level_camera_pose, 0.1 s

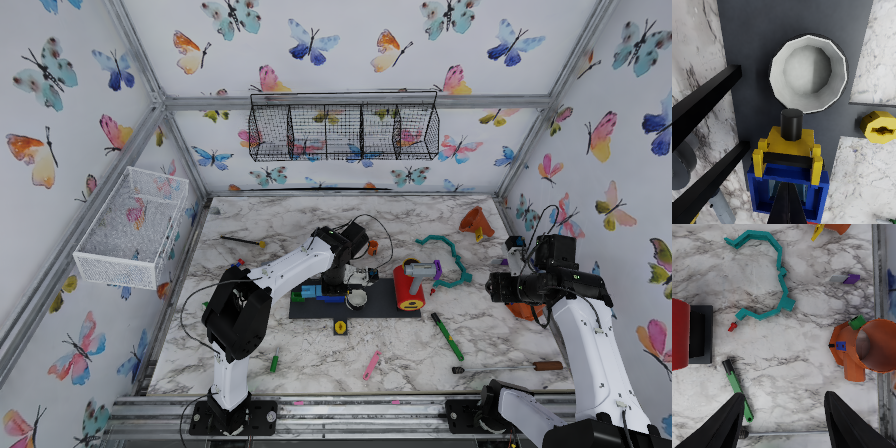R 405 690 362, 0 88 47, 100 1 0, 65. L -8 785 413, 0 99 12, 3 12 -99, 0. Camera 881, 0 77 63, 100 0 0
R601673341500588547600501500065 L498696353500599512503512401000

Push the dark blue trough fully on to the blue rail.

R601673341500588547600501500064 L499696353500599513502513401000
